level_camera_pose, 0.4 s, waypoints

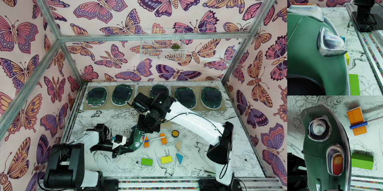R -9 670 328, -28 96 3, 95 28 -13, 11. L -77 758 273, 97 23 -6, -6 0 -100, 21. Camera 883, -1 77 63, 100 2 0
R498668332472596503595528487011 L481690318597523494494500400021

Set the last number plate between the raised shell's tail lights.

R498669332473596502595527487000 L481690318597523494494500400000
